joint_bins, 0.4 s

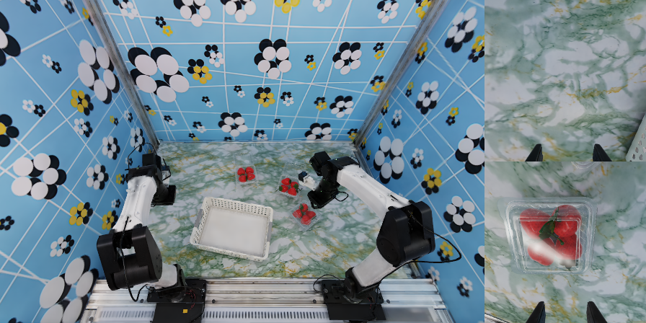R joints 17 95 75 -70 0 -19, 284 -220 127, 0 0 -100, 57 -82 0, 32. L joints 13 83 68 -63 -1 11, 282 374 151, 19 8 -98, 5 -100 -7, 39. Camera -117 71 885, 63 1 -77, 0 -100 -1

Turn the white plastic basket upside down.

128 128 128 128 128 128 88 135 129 128 134 129 133 110
